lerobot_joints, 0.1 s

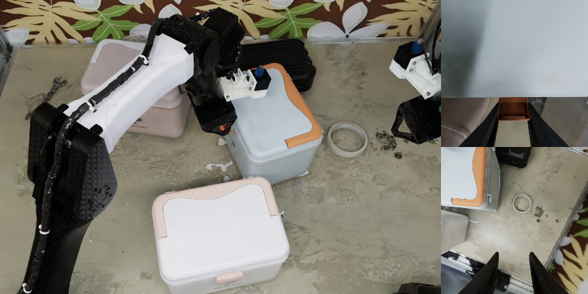R joints -10 79 84 -77 -12 -32, 286 -313 240, 32 15 -93, 40 -92 -1, 49. L joints -37 128 124 -74 8 33, 372 2 143, 7 -22 -97, -95 -32 1, 43. Camera -98 16 789, 54 -2 -84, -3 -100 0
{"right_j1.pos": -10.4, "right_j2.pos": 78.7, "right_j3.pos": 83.8, "right_j4.pos": -76.8, "right_j5.pos": -12.4, "right_j6.pos": -31.5, "right_grip.pos": 51, "left_j1.pos": -36.5, "left_j2.pos": 127.9, "left_j3.pos": 124.2, "left_j4.pos": -74.2, "left_j5.pos": 8.5, "left_j6.pos": 33.0, "left_grip.pos": 44}

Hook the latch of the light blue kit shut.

{"right_j1.pos": -10.4, "right_j2.pos": 78.7, "right_j3.pos": 83.8, "right_j4.pos": -76.8, "right_j5.pos": -12.4, "right_j6.pos": -31.5, "right_grip.pos": 50, "left_j1.pos": -36.8, "left_j2.pos": 127.9, "left_j3.pos": 124.3, "left_j4.pos": -74.5, "left_j5.pos": 8.4, "left_j6.pos": 33.5, "left_grip.pos": 33}
